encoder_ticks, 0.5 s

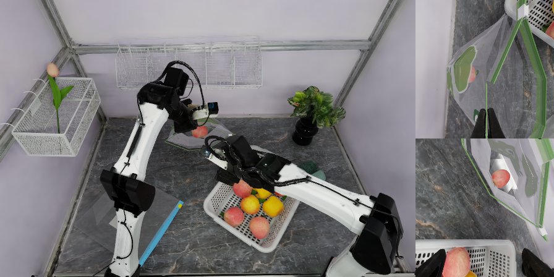R joints 48 94 81 -33 19 -31, 346 -4 212, 68 26 -68, 72 -42 56, 90. L joints -20 127 149 -82 12 65, 458 102 268, 37 -37 -85, -93 -10 -36, 1. Camera -113 62 872, 64 -1 -77, -1 -100 0
2598,3122,2974,1676,2267,1693,90,1817,3490,3743,1110,2185,2792,1

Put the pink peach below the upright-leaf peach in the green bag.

2445,3190,3104,1265,2053,1865,91,1817,3490,3743,1110,2185,2792,0
